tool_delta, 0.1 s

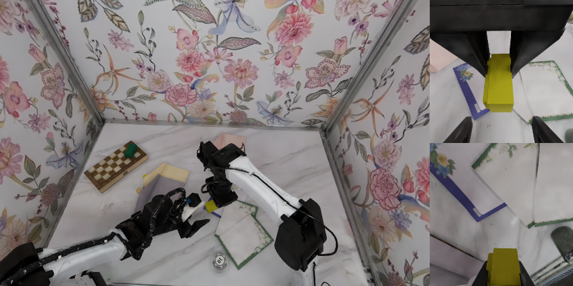R 19 726 322, -8 99 -6, 47 -2 -88, 27. L -37 739 287, 78 47 41, 47 -1 -88, 64. Camera 861, 1 78 62, 100 -1 0

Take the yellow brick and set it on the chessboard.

R500500500500500500489 L518498512501504500499
